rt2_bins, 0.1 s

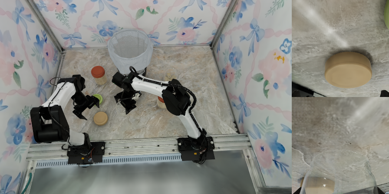R 214 101 58, -26 32 -91, -77 -64 -1, 78. L 189 278 74, -18 -20 -96, 76 -65 -1, 92. Camera -181 -6 938, 47 -3 -88, -5 -100 1

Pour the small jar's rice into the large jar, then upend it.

0 128 128 128 128 128 128 74 128 128 128 128 128 128 0
